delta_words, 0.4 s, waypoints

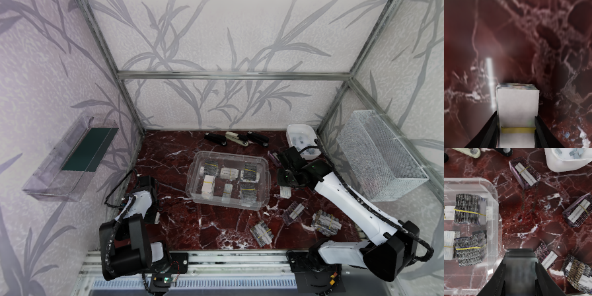R 273 696 400, 6 88 46, 99 0 -13, 31. L -326 863 296, -28 96 -1, 4 2 100, 45. Camera 883, 1 77 63, 100 -1 0

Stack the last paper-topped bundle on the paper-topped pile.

R right 0 close 9 L left 2 up 35 away 5 tipaway 1 tipleft 1 close 45
